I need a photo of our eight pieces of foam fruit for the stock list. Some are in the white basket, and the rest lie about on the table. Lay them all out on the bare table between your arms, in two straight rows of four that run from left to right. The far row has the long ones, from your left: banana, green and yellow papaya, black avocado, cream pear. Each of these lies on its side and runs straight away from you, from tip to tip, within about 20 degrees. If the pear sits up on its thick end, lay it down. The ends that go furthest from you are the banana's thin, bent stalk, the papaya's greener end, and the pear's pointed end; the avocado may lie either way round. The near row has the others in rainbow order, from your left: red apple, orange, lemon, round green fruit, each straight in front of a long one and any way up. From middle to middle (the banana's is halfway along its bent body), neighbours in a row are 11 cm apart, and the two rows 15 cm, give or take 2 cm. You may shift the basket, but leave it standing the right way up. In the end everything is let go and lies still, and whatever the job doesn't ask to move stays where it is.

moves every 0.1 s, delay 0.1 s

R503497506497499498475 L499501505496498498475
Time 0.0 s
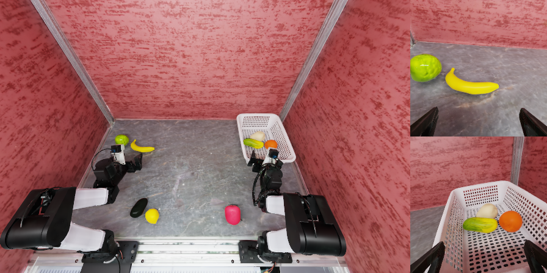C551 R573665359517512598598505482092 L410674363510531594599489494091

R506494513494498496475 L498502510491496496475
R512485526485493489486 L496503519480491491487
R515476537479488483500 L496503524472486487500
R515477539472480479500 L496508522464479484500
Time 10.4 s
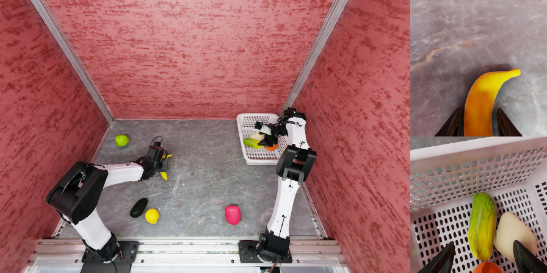C551 R579680393451582528525483595066 L442697364500578563600500500048

hold
hold
hold
hold
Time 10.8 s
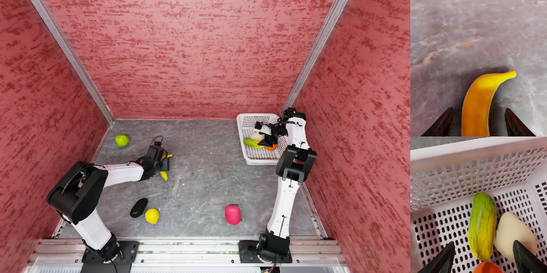C551 R579680393451582528525483595066 L443696365501577563600499499057

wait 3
R497507498501501499500 L499496500
R493514496503502499500 L499492500
R487523501511505499500 L499477499
R483515515523508497500 L499462500
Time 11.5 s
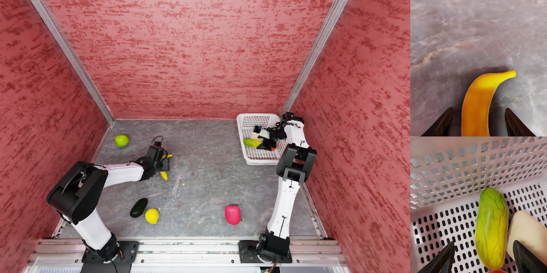C551 R578688390450583525526487596066 L443697364501578563600500499057

R481505529525506496500 L490445505499499500500
R478509534518504497500 L481437510
R482511532511502499500 L457453515494500501534
R487513521505502500500 L434475517489499502534
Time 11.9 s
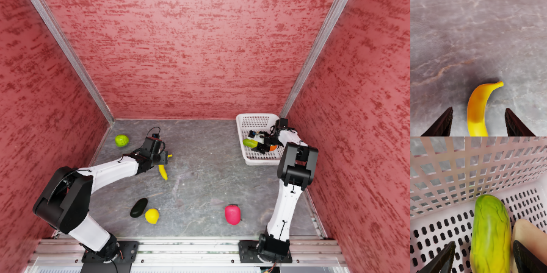C551 R573693394454579541529470591066 L442681368502576565600498499065

R494512512502502500495 L423492517484500502517
R497509507501502500495 L425500516481503502500
R497503505501502500494 L432505516479506501500
R496501504501501500494 L435505516479506500500
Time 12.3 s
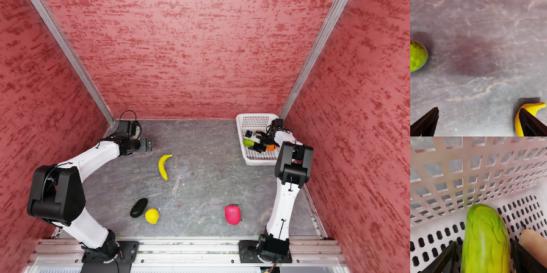C551 R571696397455578544530467590061 L415674379496582557600501505090

R496502502501501500494 L435504514480506499500
R496502502500500500494 L434503513480506499500
R495502501500500500494 L440504508482505499500
R496502500500500501494 L447505505483505498500
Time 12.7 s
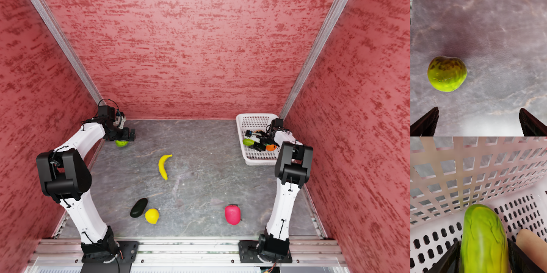C551 R571696398455577545531466589053 L391672390496589546600503504090

R497502500500500501494 L465507496485504497500
R498502499500500501494 L478506492488504497500
R498502498499500501494 L493508486490503497500
R498501498499500500494 L500506487492503497500
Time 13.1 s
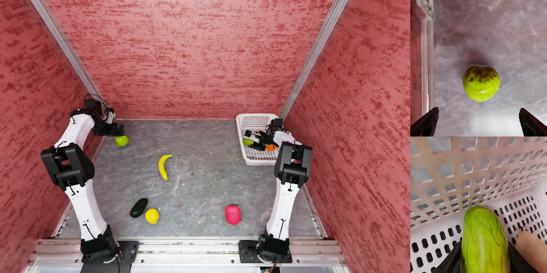C551 R571696398455577545531466589045 L377672394496592538600504502090

R498501498499500500494 L502505490494501497500
R499501498499500500494 L501504493496501497500
R499501498499500500495 L500505494497500497500
R499500498499500500495 L500504494497500497500
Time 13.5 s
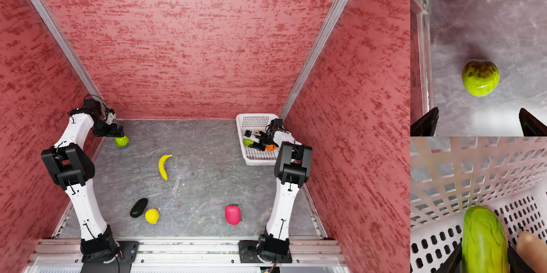C551 R571696398455577545531466589042 L377673392497594535600503500090

R499500498499500500507 L500504496497500498500
L500503497
L499501498
hold
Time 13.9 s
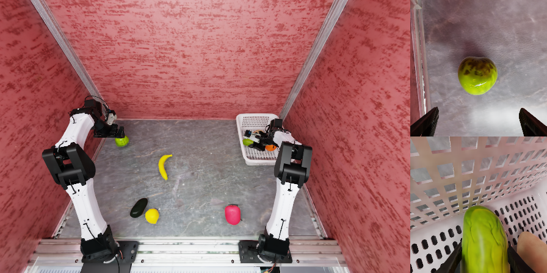C551 R571696398455577545531466589042 L378674391499595532600501499090

hold
hold
hold
hold
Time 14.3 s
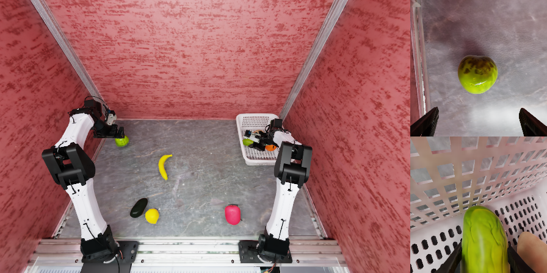C551 R571696398455577545531466589042 L378674391499595532600501500090

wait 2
R501495499
R502491498
R505475495
R508459492500501500500
R512433491500506499500
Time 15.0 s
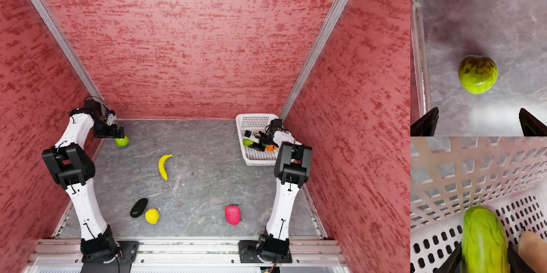C551 R570696397455578543531469590042 L378674391499595532600501500090

R517410494502510497500
R518391497504515496500
R517385496503518496500
R497401487501522496500
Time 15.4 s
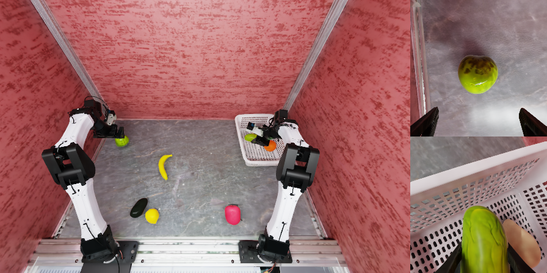C551 R571675394459581543537472588042 L378674391499595532600501500090

R478421478498525497500
R453456472496527498500
R437479475498529498500
R435500481501532498500
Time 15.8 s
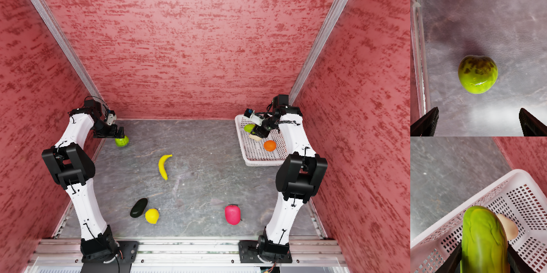C551 R560655385471584545553474581042 L378674391499595532600501500090

R441506493506536497500
R446504502512538497500
R447500507516540498500
R445496507519540500500
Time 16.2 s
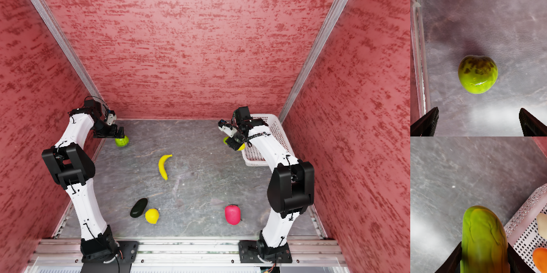C551 R534666373488590542569477569042 L378674391499595532600501500090

R443494507520540501500
R442499507521539502500
R441508506519538503500
R438510506519536503500
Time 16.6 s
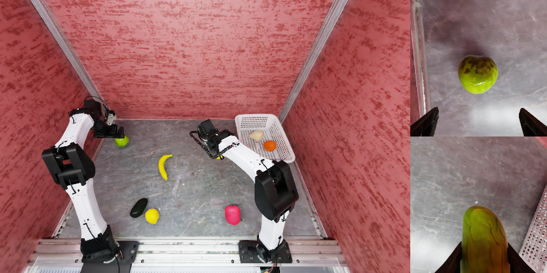C551 R510671367506586550583468546042 L378674391499595532600501500090

R437506505520535504500
R436505502520532505500
R438508498519530504500
R453517499516525503500
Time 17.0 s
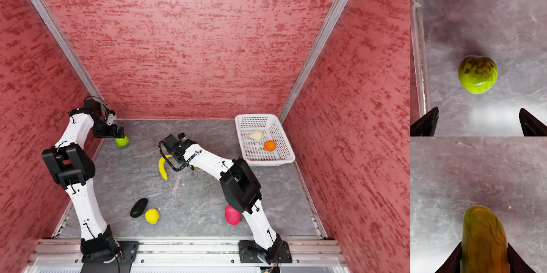C551 R484679363519580556591464520042 L378674391499595532600501500090

R467524500514521502500
R492526505511516501500
R502524511509512501500
R506515515509508502500
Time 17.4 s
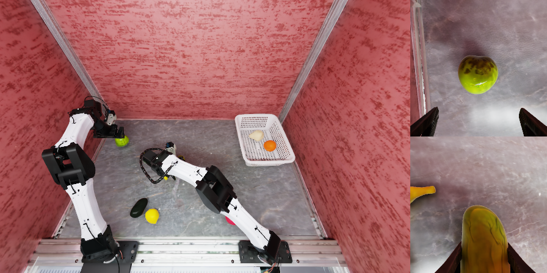C551 R471691358528576558593463504042 L378674391499595532600501500090

R504512517509505502500
R503508517508504502500
R501503518508503502500
R500499518508503502500
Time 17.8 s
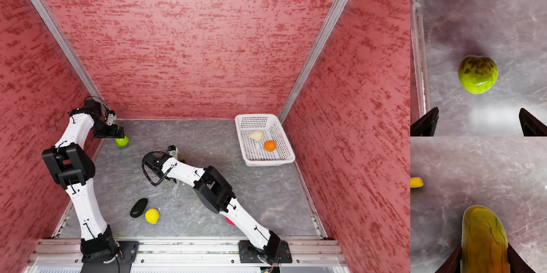C551 R472696358530576558593463501042 L378674391499595532600501500090

R502499517507503501500
R503499516507503501500
R503498515506503501500
R503498515506503500500
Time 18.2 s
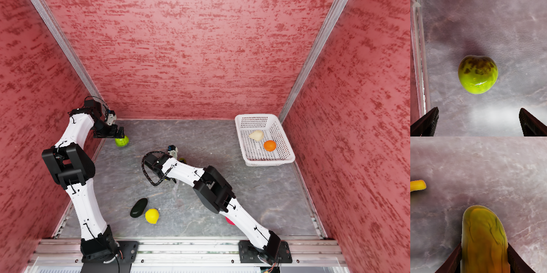C551 R472696358529576559593464500042 L378674391499595532600501500090

R503497515506503501500
R502497514506503501536
R501495512505502501536
R500496508503501501520
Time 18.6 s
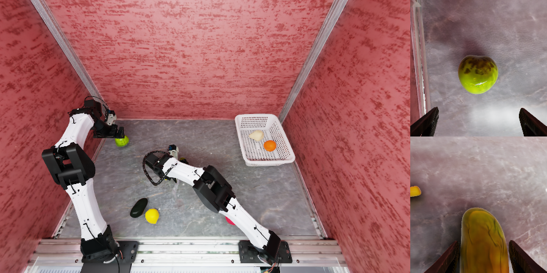C551 R473696361531573561593463497067 L378674391499595532600501500090

R498499503
R498499500
R498499499
R499499498
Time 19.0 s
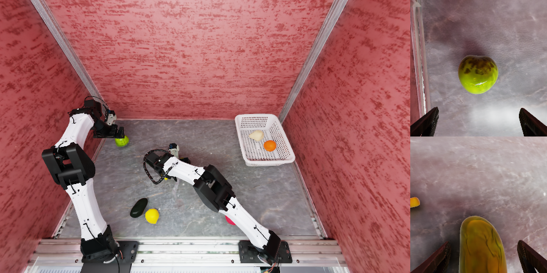C551 R473696363531572562593464495076 L378674391499595532600501500090

R499499498
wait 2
R498495499500500501500 L499507505
R497491500501500501500 L498515509501500499500
R492476500504500504500 L498531515502500499500
R488463501507500507500 L499548519502500498500
R499449503505499505500 L500557519
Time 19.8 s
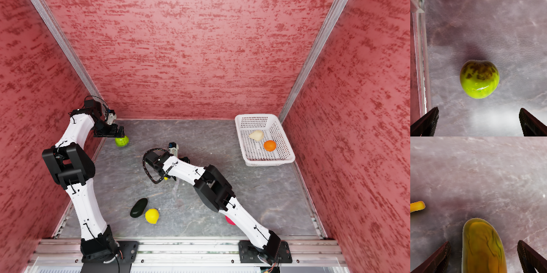C551 R472694363530572563594466495076 L377675393498594535600502500090

R509435504503497504500 L501559520
R535433510498494501515 L501550517
R557439514493491498515 L502541512
R577456518489489497508 L503530508499500497495
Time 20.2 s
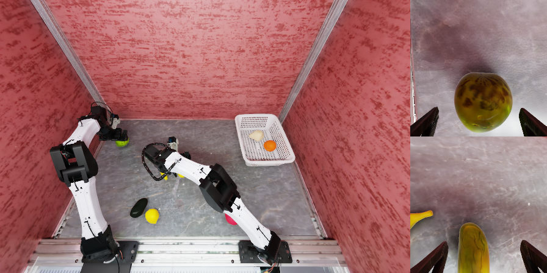C551 R476681365527571565594467497087 L376687397498593536600502500090

R579470520488486498500 L504526506498500497495
R572479517489482500500 L504525503497500497494
R563479515491478503500 L504524502497500497494
R559476516493476505500 L504522502497500497494
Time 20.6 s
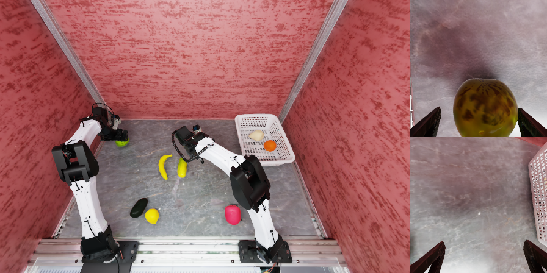C551 R507672372528578556593463506090 L376689399498593536600502500083

R557473518494474506500 L504520502498500497494
R559472519495473506500 L504520502498500497494
R559474518495471505500 L505520501497500497494
R558477515495470505500 L504519500497500498494
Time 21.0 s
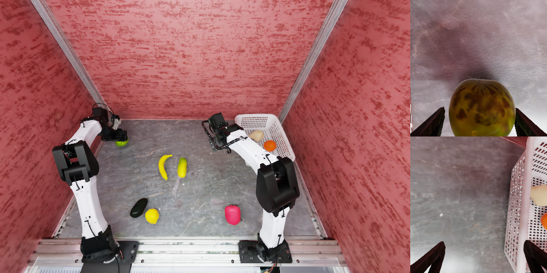C551 R533666378517583553592467522090 L376690399499593537600501500075

R556477513495469505500 L503513500498500498494
R555473514497468506500 L502504501499501499494
R554470516498468507500 L502500501500501500494
R554479516498468506500 L502500500500501500494
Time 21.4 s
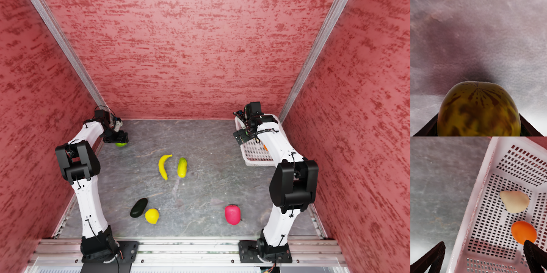C551 R559659385506586551587471539090 L376694399500594535600500500067

R553491513497468506500 L502500499499501500494
R553501511500469504500 L502500499499501500494
R552504513504470504500 L502500499499501500495
R537523516504472504500 L502500499499500500495
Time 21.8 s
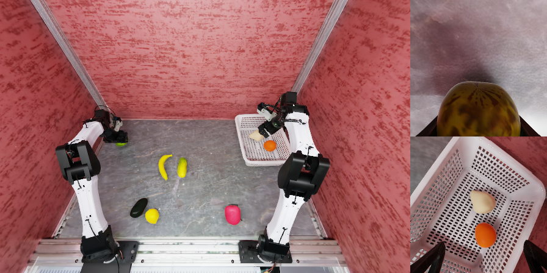C551 R585654392495586551578472556090 L376694399500594535600500500064

R522541521504473505500 L501500498499500500507
R498556518498477507500
R480559517494479509500
R476540514495484508500
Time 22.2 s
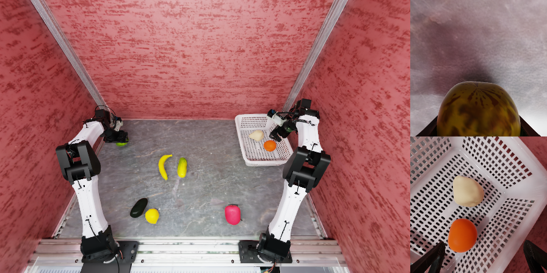C551 R599669397484587547568475569090 L377694399500594535600500500064

R476523509496488507500
R478506503499491507500
R481497500500493506500
R483496499501494506500
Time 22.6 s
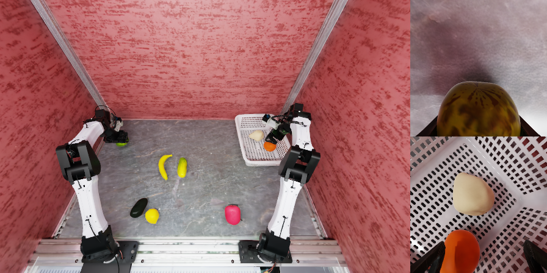C551 R597679400479589541563480575090 L377694399500594534600500500064

R484497500501495506500
R484499500501495506500
R484498500501495506500
R486499500501496506500
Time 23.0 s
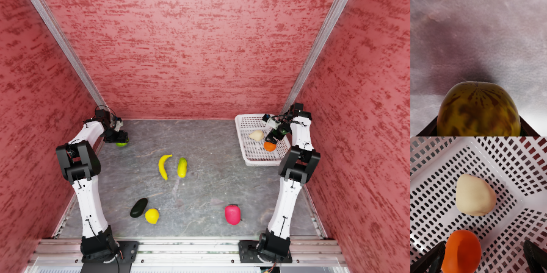C551 R596678400478588541562481576090 L377694399501594534600499500064

R489499500501497504500
R494500500500498503500
R497501499
hold
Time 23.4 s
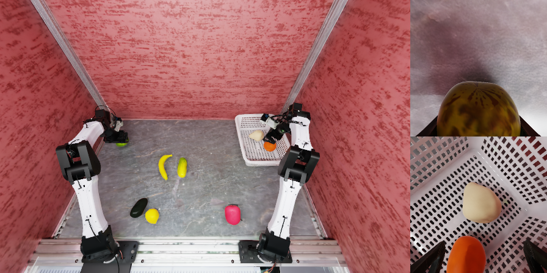C551 R593678400473587541560483578090 L377694399501594534600499500064

hold
R502501501
R502501501
R502501501
hold
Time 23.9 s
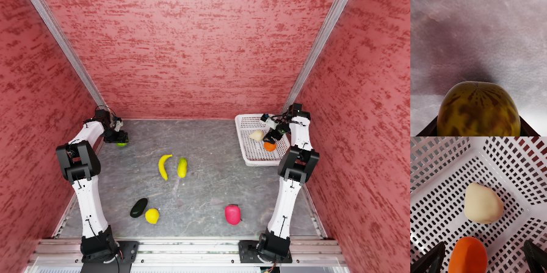C551 R592678400472587540560483578090 L377694399501594534600499500064

R502499500
R502499500
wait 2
L500496500
L500491500
L502476499
L505462498
L528461488502501500500
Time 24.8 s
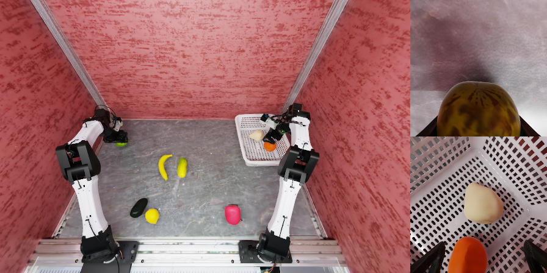C551 R592678400472587540560483578090 L377692398501595532600499500064

L552466476502502500500
L573469465502503500500
L579464470507503501500
L575463476511502501500
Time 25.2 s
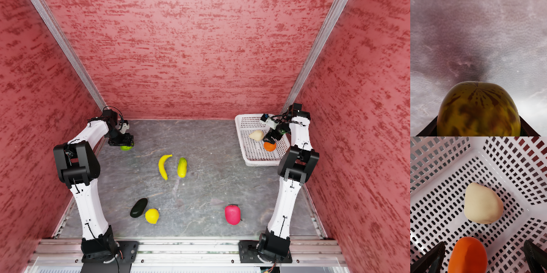C551 R592678400472587540560483578090 L394688386503597525600498496064

L570467476511500500500
L568472476510499500500
L569475474509499499500
L571477472508499499500
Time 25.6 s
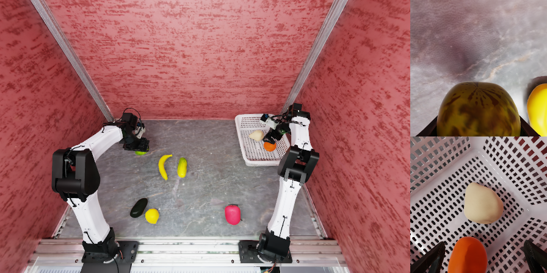C551 R592678400472587540560483578090 L419682375503596527599500489064

L571477471508499499500
L570477470507498498500
L569478469507498498500
L569479466506498498500
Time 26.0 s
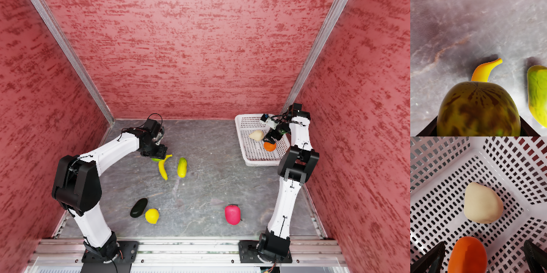C551 R592678400472587540560483578090 L445679363505596529599500483064

L568480463504498498500
L567481462504497498500
L567478465504497498500
L568478467504497498500
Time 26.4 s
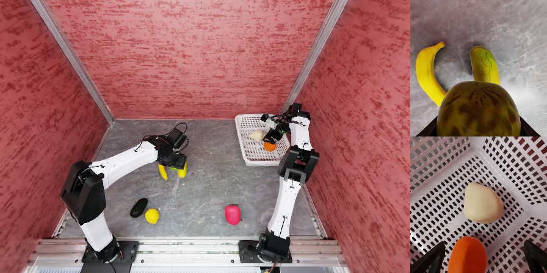C551 R592678400472587540560483578090 L470676349507595530597500478064

L569484467503497499500
L567491465501497500500
L565494463500497501500
L564495463501497501500
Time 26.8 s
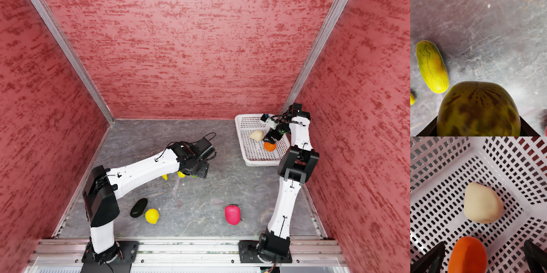C551 R592678400472587540560483578090 L496671337511594532596498473064

L564496463501497501500
L561506464501497502500
L558517465501497502500
L532538478500496503500
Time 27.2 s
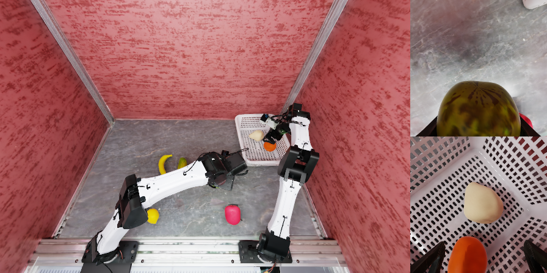C551 R592678400472587540560483578090 L522671324513594532595496470064

L510553490500496504500
L495551501501496503500
L500541510503496498500
L507525513505496495500
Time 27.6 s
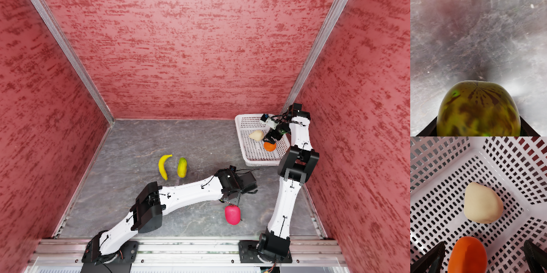C551 R592678400472587540560483578090 L525688316506596528595503470064

L510515513505497494500
L509508512505497494500
L505508510503498497500
L501507508503498498500
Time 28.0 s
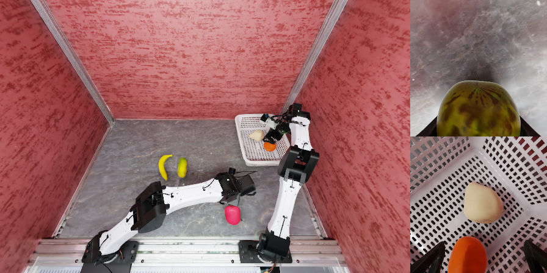C551 R592678400472587540560483578090 L527693317509595530596500471064

L501504508503498498500
L500503508502498499500
L499501507502498499500
L499500507502498499500
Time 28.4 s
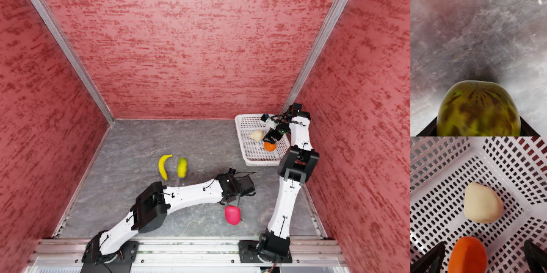C551 R592678400472587540560483578090 L528694318510595530596500471064

L499500507502498499500
L499501506502498500528
L499501505502498500528
L499501503501499500516
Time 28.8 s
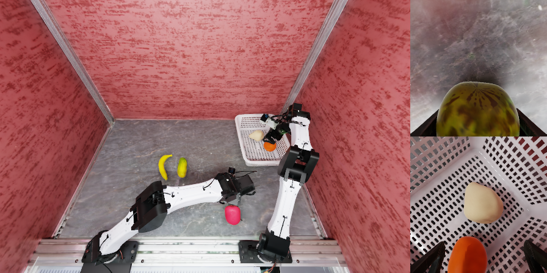C551 R592678400472587540560483578090 L528694319510594532596499472082

hold
hold
hold
hold
